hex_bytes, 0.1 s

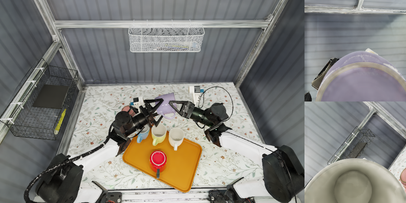R 83 564 442, -91 -16 38, 11 80 59, 88. L 37 578 431, 84 -13 53, -13 -99 -4, 97. Camera 882, -1 78 63, 100 1 0

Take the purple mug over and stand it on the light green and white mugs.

7FB8107EB76D78F7A28357FA7EA7878147FB813005
